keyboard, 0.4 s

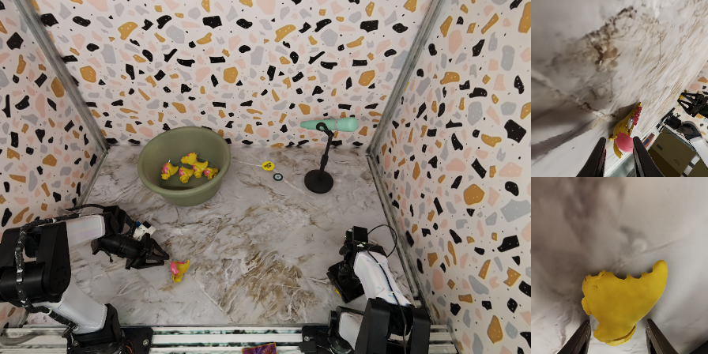R 255 861 292, -1 100 -1, 44 -1 -90, 49. L -293 839 373, 72 70 1, 66 -68 32, 24. Camera 876, 2 76 65, 100 -3 0

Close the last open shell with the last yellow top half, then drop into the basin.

L> d1 x1
